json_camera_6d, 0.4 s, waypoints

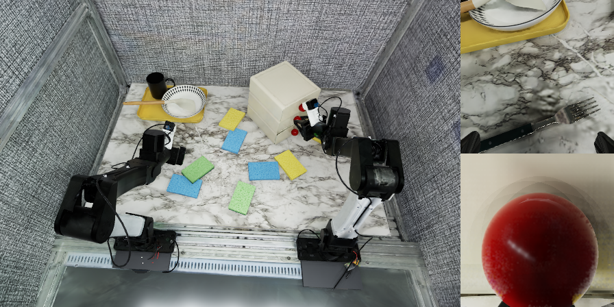R 273 -129 1007, -49 -43 76, 84 -46 28, 31. L -229 -28 985, 10 -32 94, 96 28 -1, 93. Camera 900, 0 -54 -84
{"right": {"position": [0.273, -0.129, 1.007], "rotation": [-0.228, -0.777, -0.587, 0.840, -0.461, 0.285], "gripper": 0.031}, "left": {"position": [-0.229, -0.028, 0.985], "rotation": [0.264, -0.906, -0.331, 0.959, 0.282, -0.006], "gripper": 0.093}}

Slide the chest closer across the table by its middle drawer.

{"right": {"position": [0.238, -0.125, 1.004], "rotation": [-0.089, -0.827, -0.556, 0.974, -0.188, 0.124], "gripper": 0.000}, "left": {"position": [-0.171, 0.008, 0.961], "rotation": [0.477, -0.848, -0.229, 0.814, 0.525, -0.249], "gripper": 0.093}}
